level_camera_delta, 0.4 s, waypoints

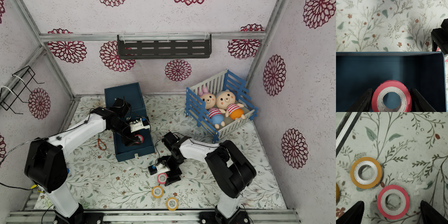R -33 851 322, -46 85 -25, -44 3 90, 81. L -153 749 467, 47 88 11, 26 -2 -96, 54. Camera 884, -1 76 64, 100 1 0

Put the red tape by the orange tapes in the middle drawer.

R499521502502500501501 L513535511502499498489
